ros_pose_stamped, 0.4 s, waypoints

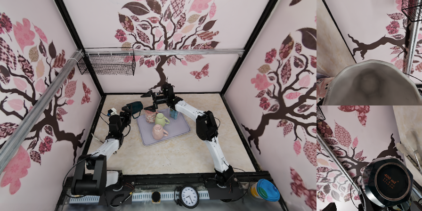R 440 153 224, -6 99 -15, -36 -16 -92, 93. L 395 245 207, 95 -28 -12, 6 -23 97, 84. Camera -138 75 877, 64 -2 -76, -3 -100 0
right_pose: {position: {x: 0.4404, y: 0.1526, z: 0.2244}, orientation: {x: -0.749, y: 0.119, z: 0.141, w: 0.637}}
right_gripper: {position: 0.0925}
left_pose: {position: {x: 0.3947, y: 0.2452, z: 0.2067}, orientation: {x: 0.641, y: 0.386, z: 0.451, w: 0.486}}
left_gripper: {position: 0.0836}

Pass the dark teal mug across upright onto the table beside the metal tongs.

right_pose: {position: {x: 0.4507, y: 0.1082, z: 0.2223}, orientation: {x: -0.811, y: 0.021, z: -0.039, w: 0.583}}
right_gripper: {position: 0.0934}
left_pose: {position: {x: 0.4113, y: 0.2660, z: 0.1731}, orientation: {x: 0.774, y: 0.343, z: 0.455, w: 0.278}}
left_gripper: {position: 0.0628}
